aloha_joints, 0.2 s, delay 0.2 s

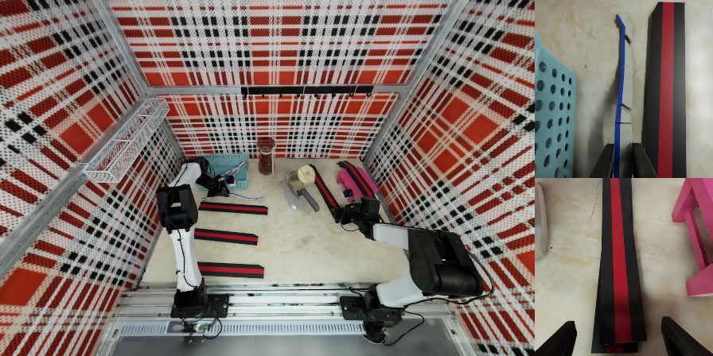R joints -4 92 33 16 -15 -14, 385 -287 45, 72 21 -66, 28 -96 0, 76. L joints 8 136 115 -71 35 99, 462 273 61, 5 -58 -82, -100 -2 -4, 15. Camera -43 58 798, 64 1 -77, 1 -100 0
[0.137, 2.379, 2.004, -1.238, 0.617, 1.724, 0.17, -0.066, 1.605, 0.575, 0.286, -0.264, -0.247, 0.87]

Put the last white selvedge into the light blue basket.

[0.145, 2.231, 2.205, -1.548, 0.626, 1.648, 0.00, -0.066, 1.605, 0.575, 0.286, -0.264, -0.247, 0.87]
